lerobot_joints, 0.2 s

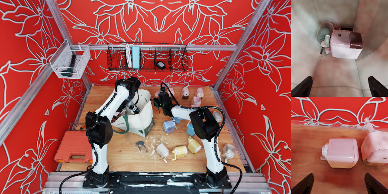R joints 31 128 85 9 21 13, 541 -55 78, 85 9 -52, 11 -99 0, 83. L joints -21 113 111 -82 -29 100, 393 226 194, 25 41 -87, -87 50 -1, 91. Camera -135 67 880, 65 0 -76, 0 -100 0
{"right_j1.pos": 30.6, "right_j2.pos": 128.0, "right_j3.pos": 84.7, "right_j4.pos": 9.4, "right_j5.pos": 21.0, "right_j6.pos": 12.9, "right_grip.pos": 91, "left_j1.pos": -20.6, "left_j2.pos": 113.3, "left_j3.pos": 111.5, "left_j4.pos": -82.1, "left_j5.pos": -28.9, "left_j6.pos": 100.2, "left_grip.pos": 99}

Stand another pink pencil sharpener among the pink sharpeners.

{"right_j1.pos": 30.6, "right_j2.pos": 128.0, "right_j3.pos": 84.7, "right_j4.pos": 9.4, "right_j5.pos": 21.0, "right_j6.pos": 12.9, "right_grip.pos": 91, "left_j1.pos": -21.0, "left_j2.pos": 116.3, "left_j3.pos": 110.7, "left_j4.pos": -84.1, "left_j5.pos": -30.4, "left_j6.pos": 101.5, "left_grip.pos": 100}
